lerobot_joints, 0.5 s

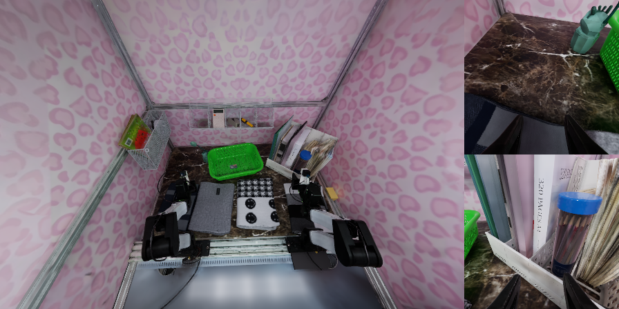R joints -3 69 9 51 1 -2, 340 -327 145, 99 -8 -15, -7 -100 4, 46. L joints 7 77 23 22 0 -6, 357 346 78, 84 10 -54, 17 -98 8, 46. Camera -108 66 898, 64 0 -77, -3 -100 -2
{"right_j1.pos": -3.4, "right_j2.pos": 68.6, "right_j3.pos": 9.4, "right_j4.pos": 50.9, "right_j5.pos": 1.2, "right_j6.pos": -2.0, "right_grip.pos": 50, "left_j1.pos": 6.9, "left_j2.pos": 77.4, "left_j3.pos": 23.0, "left_j4.pos": 22.4, "left_j5.pos": 0.0, "left_j6.pos": -5.8, "left_grip.pos": 50}

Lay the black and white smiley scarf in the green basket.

{"right_j1.pos": -4.9, "right_j2.pos": 43.2, "right_j3.pos": 14.0, "right_j4.pos": 2.9, "right_j5.pos": -10.0, "right_j6.pos": -5.8, "right_grip.pos": 48, "left_j1.pos": -0.4, "left_j2.pos": 55.8, "left_j3.pos": 23.6, "left_j4.pos": -6.9, "left_j5.pos": 1.6, "left_j6.pos": 1.5, "left_grip.pos": 49}
